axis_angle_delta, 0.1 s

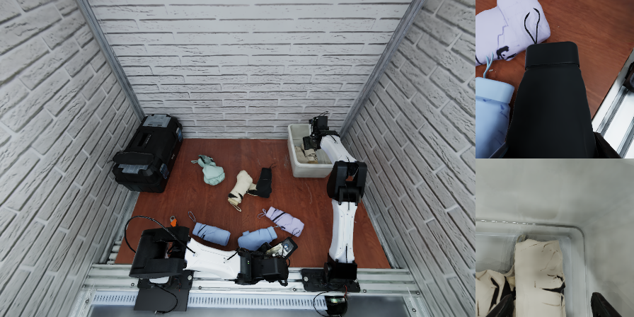R 619 -364 100, 58 -21 -79, -1 -97 25, 66. L 67 -109 58, 39 -54 -75, -82 -57 -1, 59. Camera -94 29 861, 62 1 -78, 1 -100 -1

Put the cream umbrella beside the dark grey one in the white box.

right position: -1.7 1.5 6.5; rotation: 0.34 -0.32 -0.88 1.3; gripper: 7.0
left position: 2.6 3.3 5.7; rotation: -0.32 -0.06 0.95 4.4; gripper: 1.8
